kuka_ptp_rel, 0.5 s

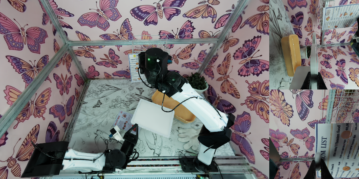R joints 50 111 131 -25 40 90, 425 27 499, 98 17 -7, -6 -6 -100, 8. L joints -87 66 10 65 -63 -78, 162 66 227, 91 -40 6, -8 -2 100, 13. Camera -49 69 799, 63 0 -77, -1 -100 -1

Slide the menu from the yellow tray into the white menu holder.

R: PTP_REL {A1 0.39, A2 4.42, A3 6.57, A4 -2.14, A5 0.02, A6 0.10}
R: GRIP(0.0)
L: PTP_REL {A1 17.67, A2 -18.09, A3 -2.51, A4 -17.30, A5 26.07, A6 16.98}
L: GRIP(0.0)
